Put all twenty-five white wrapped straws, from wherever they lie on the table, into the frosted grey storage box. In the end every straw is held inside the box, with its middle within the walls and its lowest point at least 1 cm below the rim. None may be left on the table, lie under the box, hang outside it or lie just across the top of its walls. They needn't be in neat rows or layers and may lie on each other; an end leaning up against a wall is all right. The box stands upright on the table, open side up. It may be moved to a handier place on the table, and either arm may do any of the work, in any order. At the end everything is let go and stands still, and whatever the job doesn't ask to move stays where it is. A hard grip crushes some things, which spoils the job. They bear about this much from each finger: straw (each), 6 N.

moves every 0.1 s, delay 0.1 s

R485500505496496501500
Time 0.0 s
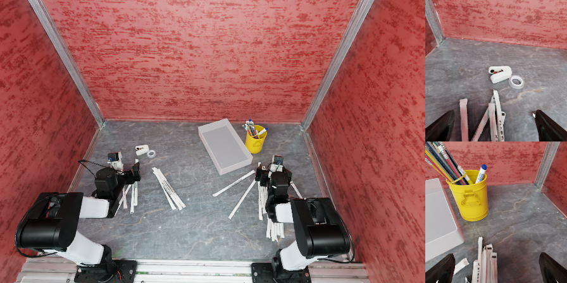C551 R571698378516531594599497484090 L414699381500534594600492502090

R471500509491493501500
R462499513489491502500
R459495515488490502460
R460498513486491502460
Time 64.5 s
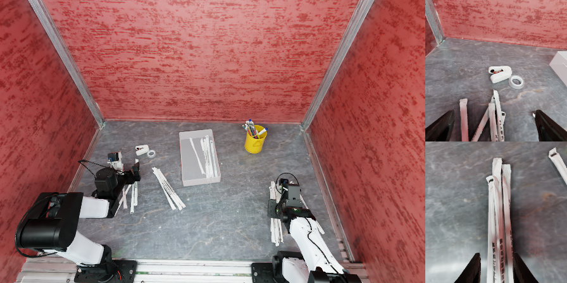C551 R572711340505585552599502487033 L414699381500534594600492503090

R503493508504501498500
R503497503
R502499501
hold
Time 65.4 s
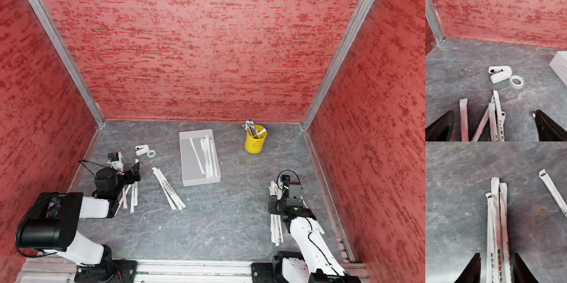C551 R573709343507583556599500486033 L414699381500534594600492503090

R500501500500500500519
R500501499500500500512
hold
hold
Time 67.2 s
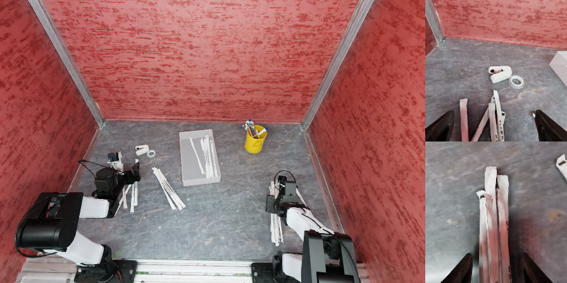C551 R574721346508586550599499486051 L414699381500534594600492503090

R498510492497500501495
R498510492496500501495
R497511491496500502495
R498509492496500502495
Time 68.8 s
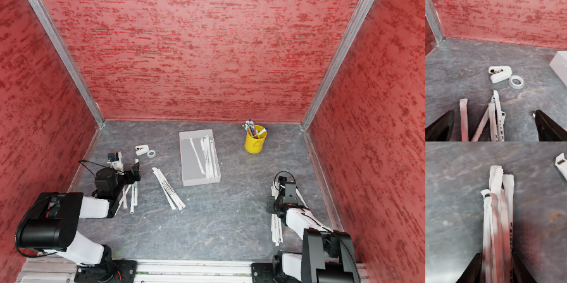C551 R575722346509585551599498485031 L414699381500534594600492503090

R497505493497499501495
R497505493497499501509
R498499495498499501495
R498492497500499501495
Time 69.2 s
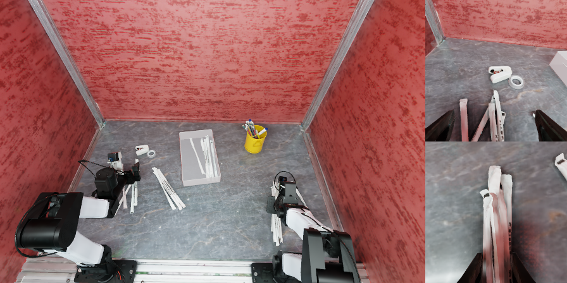C551 R575722346509585551599499485029 L414699381500534594600492503090

R498486499503499500495
R499481503506499500509
R501468506506499499495
R503453511507500498495
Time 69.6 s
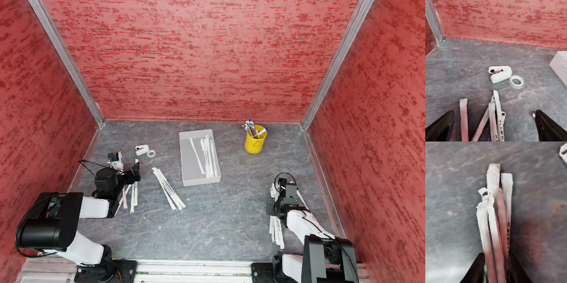C551 R573721343506587549599501486025 L414699381500534594600492503090

R503455514508500497495
R504462518509500497495
R504477513507500497495
R505482513506500497495
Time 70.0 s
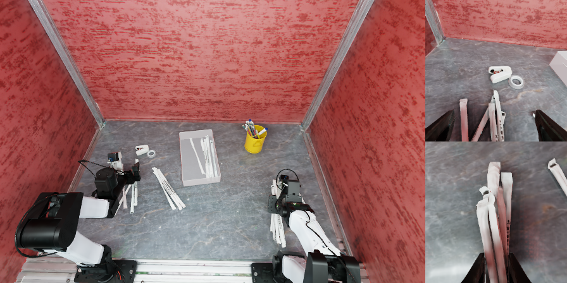C551 R573715342505587549599502486024 L414699381500534594600492503090

R505480516508500497509
R505478518509500497500
R504479518509500497500
R504483515508500497500
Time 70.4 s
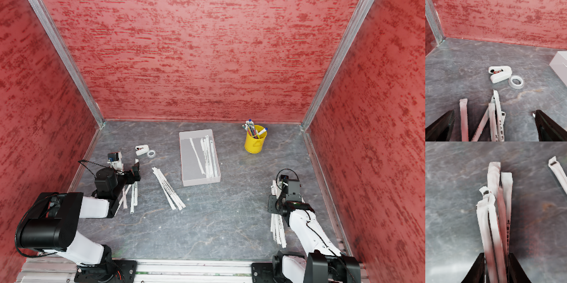C551 R573712344505586551599502487024 L414699381500534594600492503090

R503490510506500498500
R502495505503500498500
R502498503
R502499501
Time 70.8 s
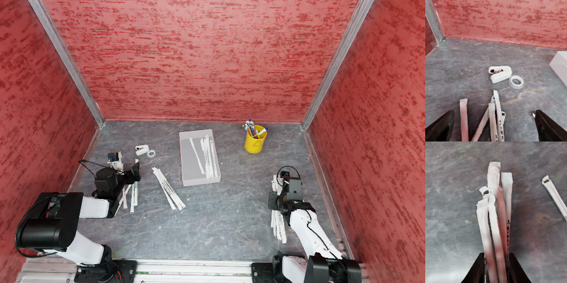C551 R573710346506584554599501487024 L414699381500534594600492503090

hold
hold
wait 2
R498485501500499501500
R497470502500498501500
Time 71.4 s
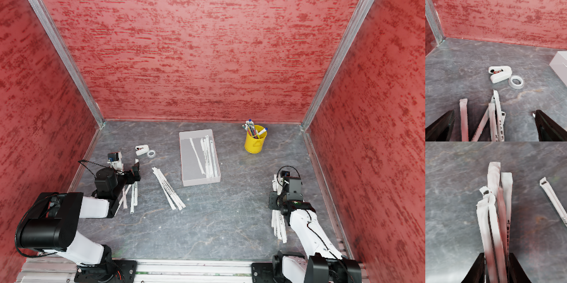C551 R574709347507583555599500487024 L414699381500534594600492503090

R483460510500495501500
R469462515498492501500
R460483515494492501500
R461500513492494501500
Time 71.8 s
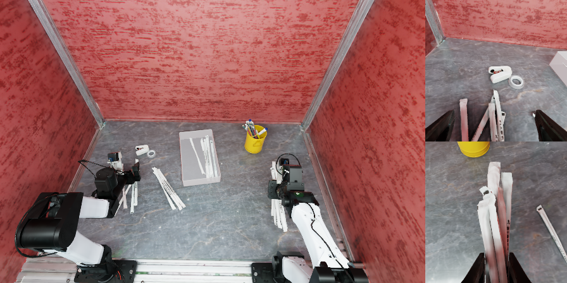C551 R566692356502579561600500496024 L414699381500534594600492503090

R466510512491497500500
R479510507493500500500
R479506512496500500500
R476505515497500500500
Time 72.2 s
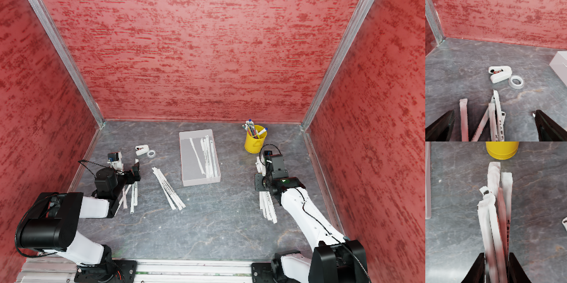C551 R557694360499582557600500502024 L414699381500534594600492503090

R468505521498498500500
R475505516
R476504517499499501500
R474503519499498501500
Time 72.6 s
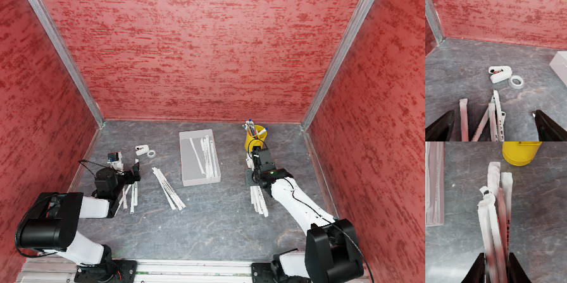C551 R548694365497583556600499506024 L414699381500534594600492503090

R466503525499497501500
R474505517
R475505517499498500500
R474505518499498500500
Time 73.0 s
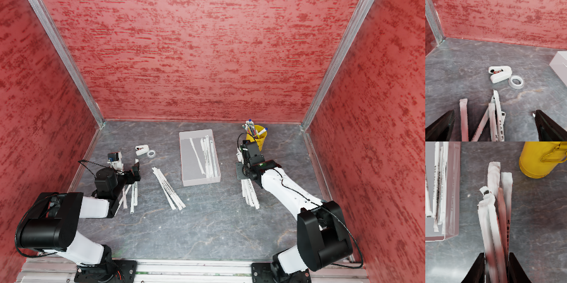C551 R539694372494583556599500511024 L414699381500534594600492503090

R466505524498496500500
R474507516498497500500
R475508515498498499500
R473509516497497499500
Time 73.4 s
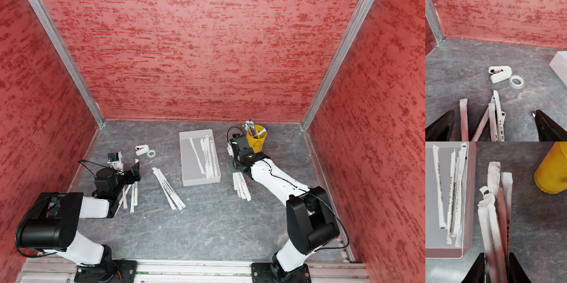C551 R529693380491582557599500516024 L414699381500534594600492503090

R465509522497496499500
R475511514496497499500
R477513511495497499500
R475513512495497498500
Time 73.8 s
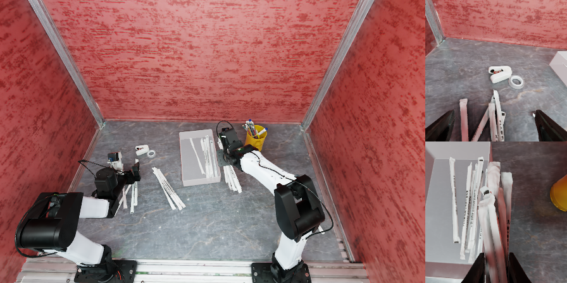C551 R520693387488581557598500521024 L414699381500534594600492503090

R467512518496496499500
R474514510495496498500
R476516509495496498500
R475515511494496498500
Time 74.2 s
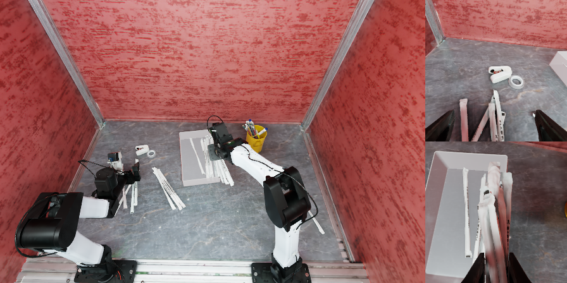C551 R510692394485581557597500525024 L414699381500534594600492503090

R467515518495495498500
R474517509494495498500
R474521507494494497500
R473523508493494497500
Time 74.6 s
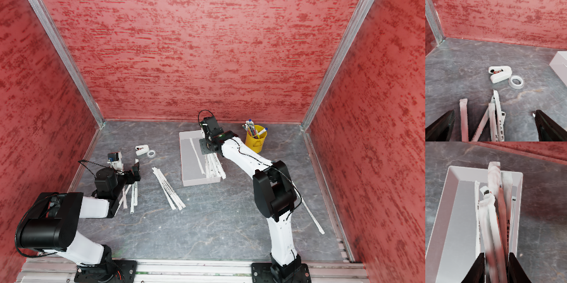C551 R501692401483580557596500529024 L414699381500534594600492503090

R466522516494493497500
R474523508494494497500
R478534503493494497500
R480543502492494497500
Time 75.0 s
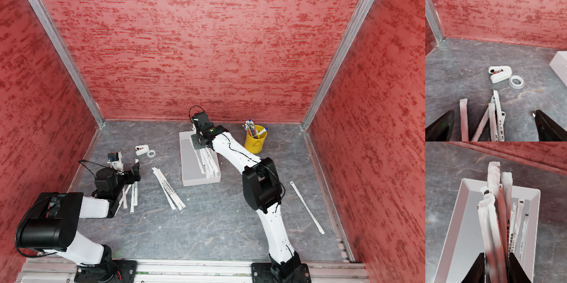C551 R492693408480580557594500534024 L414699381500534594600492503090

R476546508493493497500
R479556504493494497500
R485562498494496497500
R492549494494497498500
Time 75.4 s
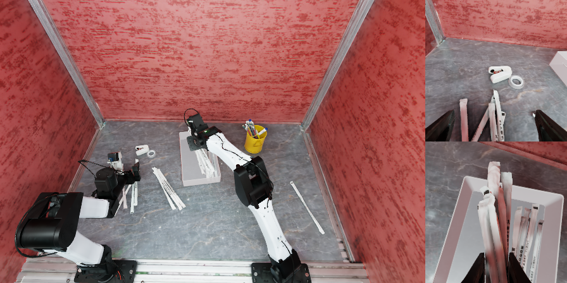C551 R487704412479581554593499537024 L414699381500534594600492503090

R495542495496498499500
R497540496496499500500
R498537495496499499515
R498533494496499499515
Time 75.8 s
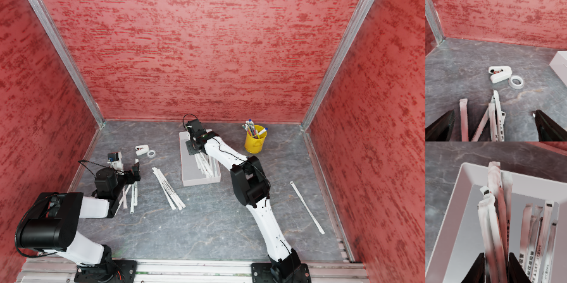C551 R486709412479581555593499538029 L414699381500534594600492503090

R499529493495499499509
R499527492495499499500
R500526492495499498500
R500527491494499498500
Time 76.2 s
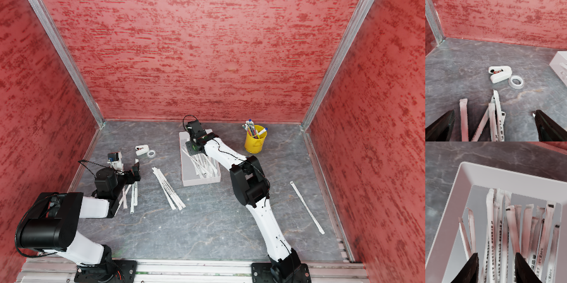C551 R486710413478580555593499538037 L414699381500534594600492503090

R500508491495499498500
R500484493496499499500
R500455495
R499430499
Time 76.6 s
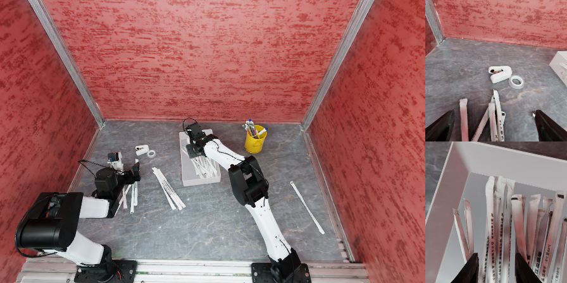C551 R486711411479584551592499539037 L414699381500534594600492503090

R500442499
R504470494
R508502489494500496500
R508506490494500496500
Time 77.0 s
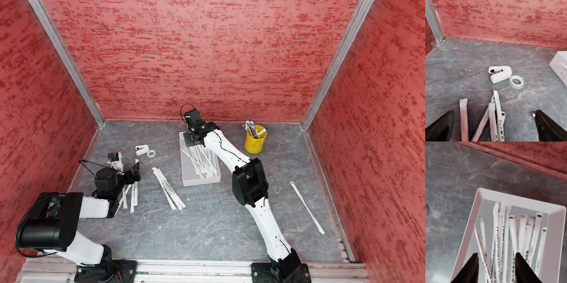C551 R484696412477581554592500539037 L414699381500534594600492503090

R505502494496500497500
R503499497
R501497500
R500497501
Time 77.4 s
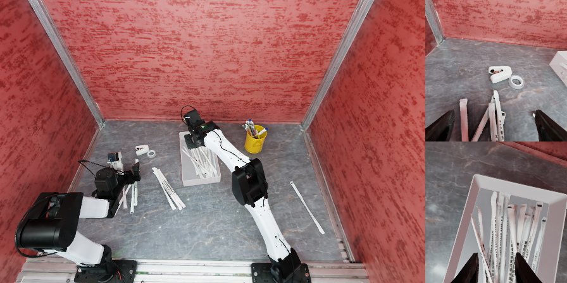C551 R486697410480584550592499539037 L414699381500534594600492503090

R499497502
R499496503
R499497502
hold
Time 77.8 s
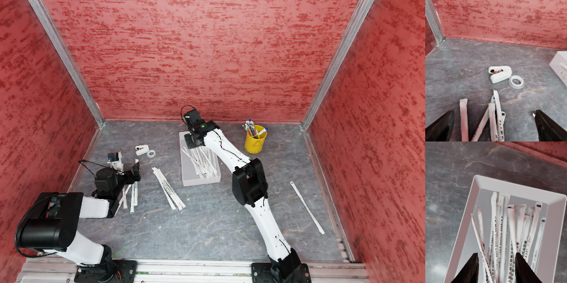C551 R485696411479584551592499539037 L414699381500534594600492503090

hold
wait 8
R489505487498499500500
R462512453494495498500
R435519408488490496500
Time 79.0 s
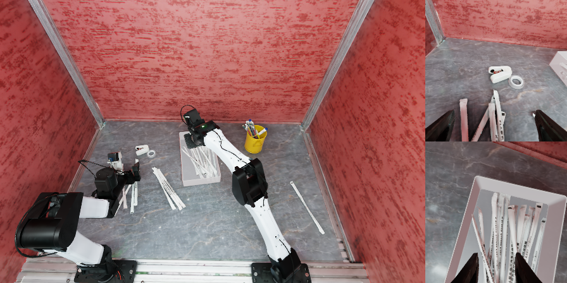C551 R484699408479585549592499540037 L414699381500534594600492503090

R420517370485487493500
R443499399490491496500
R463485409493495496500
R486486435493499497500
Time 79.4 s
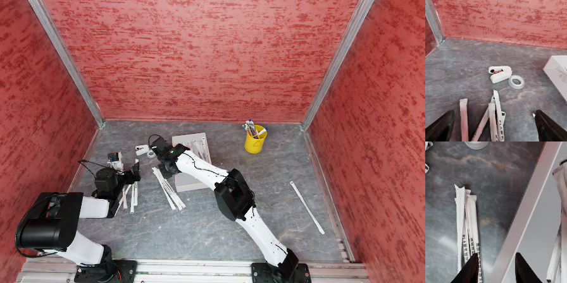C551 R457708371478592533582499557038 L414699381500534594600492503090

R504488464495504497500
R508485483498504499500
R509484492499504500500
R509484495499503500500
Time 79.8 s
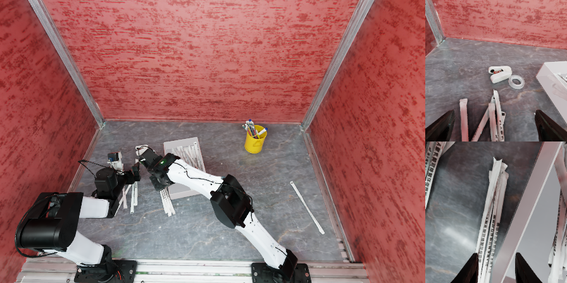C551 R456709363482594529583499556038 L414699381500534594600492503090

R507480497
R506480497
R504480498
R502485499
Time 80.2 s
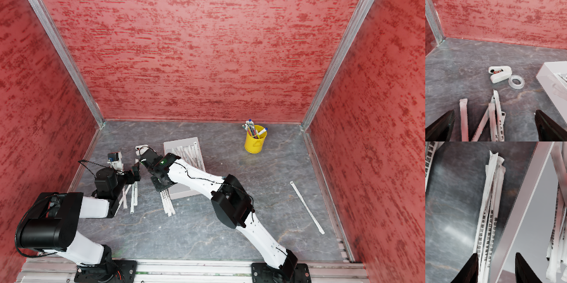C551 R457706362482594529584499555038 L414699381500534594600492503090

R502494500
R501502500
R501505500
R500504501
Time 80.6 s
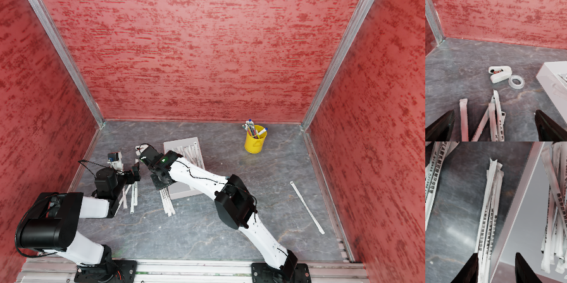C551 R458703362481594530584500554038 L414699381500534594600492503090

R500504501
R500504501
R500504501
R500504501
R500504501
R500504501
R500503501
R501505504502507500500
R502505507503513501500
R503508509504519501500
R503510510505522502500
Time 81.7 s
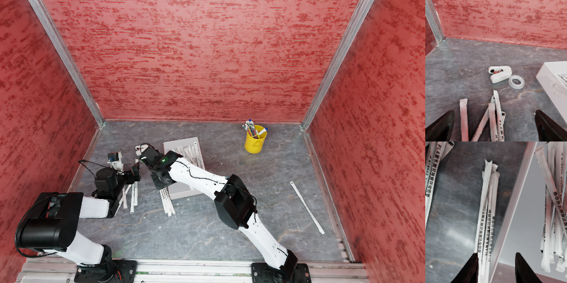C551 R458704363483593533588500547038 L414699381500534594600492503090

R503513509506524502500
R502517507506524501500
R500526503505518500500
R499534502504512500500
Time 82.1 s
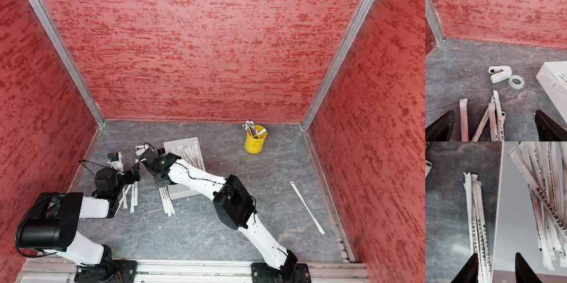C551 R459706366489591540596499527038 L414699381500534594600492503090

R500528502503507499495
R499518503502505500495
R497507504503503501492
R497503503502502500492
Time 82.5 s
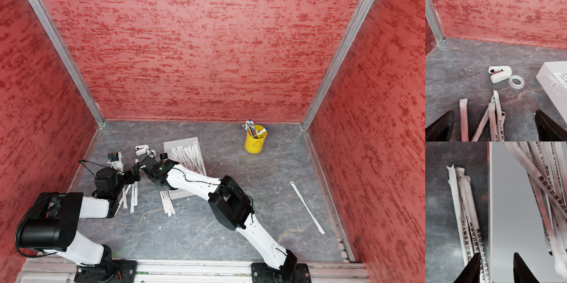C551 R460712365491591541598499522032 L414699381500534594600492503090

R499504502502501499492
R499504501502501499492
R499503500501501499492
R499503500501500499492
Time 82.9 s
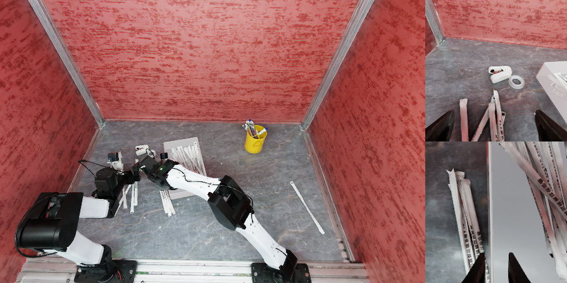C551 R460712366492590543598499521020 L414699381500534594600492503090

R499503499500500500492
R499501500500500500492
R499499500500500500494
R500499500500500500495
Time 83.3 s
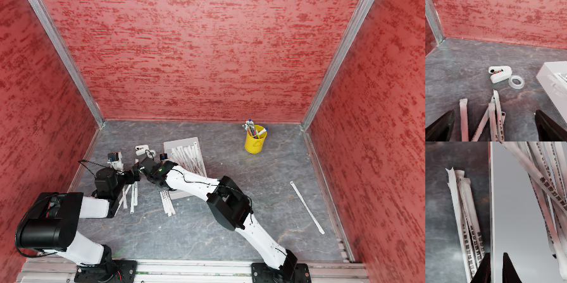C551 R459713366492590543598498521009 L414699381500534594600492503090

R501499501500500500495
R501499501500500500495
hold
hold
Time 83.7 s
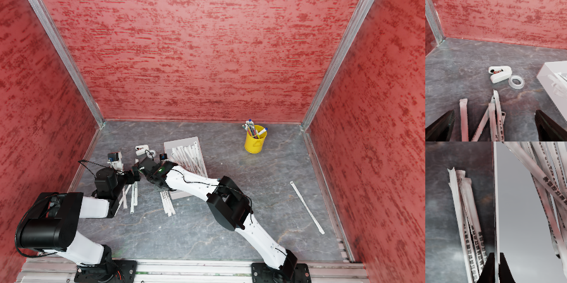C551 R459713366492590543598498521003 L414699381500534594600492503090

hold
R508499501500500500506
R516500501
R527500501500502500500
R538499503
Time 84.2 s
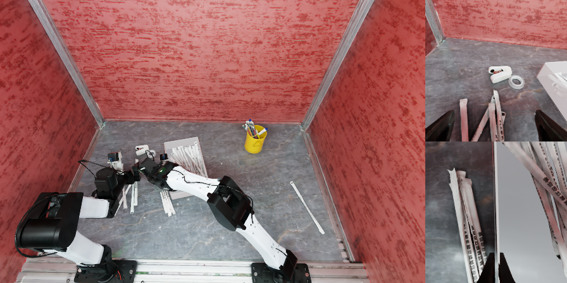C551 R460713366490589545598500521003 L414699381500534594600492503090

R545499504499503498500
R546499505498504498500
R538499504498503498500
R532499501
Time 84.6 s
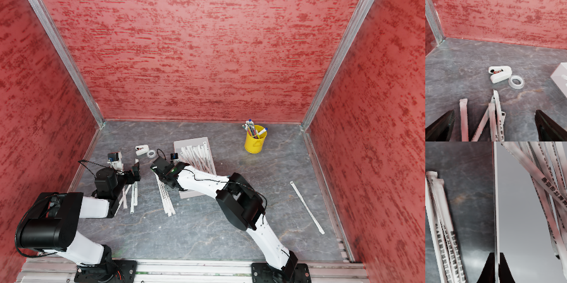C551 R472713367493589545599500516003 L414699381500534594600492503090

R522499498
R516499497
R511499496498499498540
R511499496498499498540
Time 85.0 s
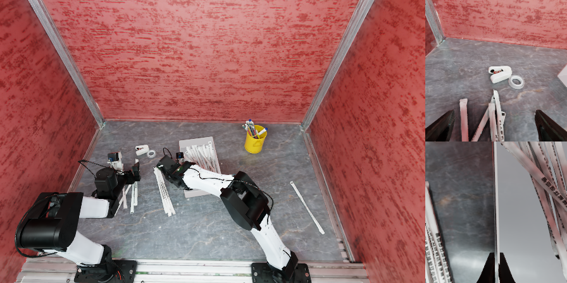C551 R475714368493589545599499516018 L414699381500534594600492503090

R510498497498500499529
R506495498499500500506
R504493499
R500491499
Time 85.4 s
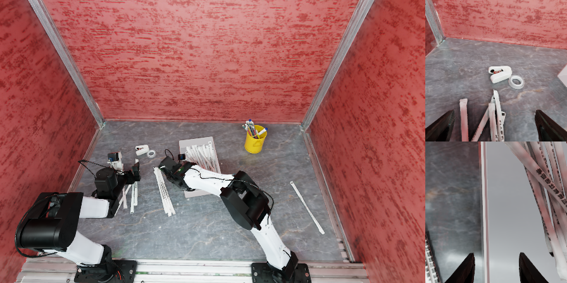C551 R478716367497590543599496516046 L414699381500534594600492503090

R499491499
R498494500
R499484500
R499473499
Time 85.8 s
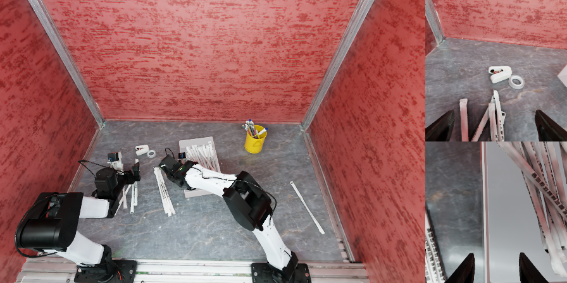C551 R478713367495590543599498516046 L414699381500534594600492503090

R487461496499495501500
R474452495500490502500
R462466489500487501500
R460487483498486499500
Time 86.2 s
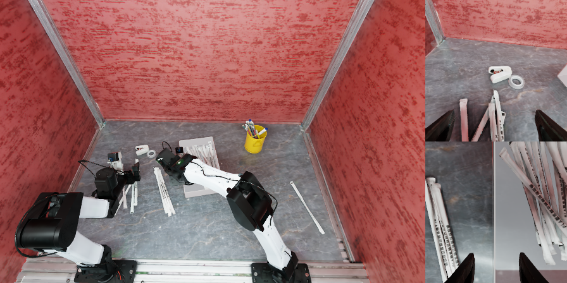C551 R473699368490589544598500521046 L414699381500534594600492503090

R461509478496487497500
R473525482495490494500
R480529487495493494500
R481523490496494495500
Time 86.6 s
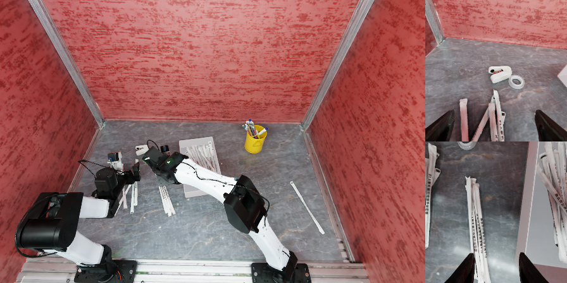C551 R463698362486590541595500532046 L414699381500534594600492503090

R478516492498494498500
R478514493498495498500
R481516491498495498500
R482517492498495497500
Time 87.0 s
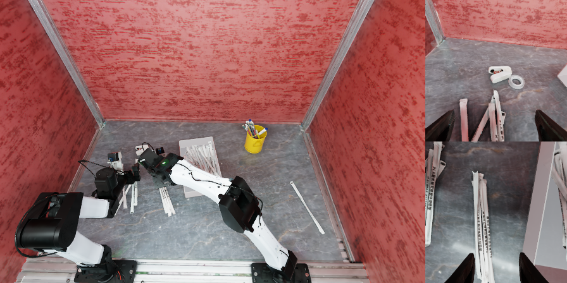C551 R459698362484590540593500536046 L414699381500534594600492503090

R485519492498496497500
R485518494498496497500
R484518493498496498500
R486517494498496498500
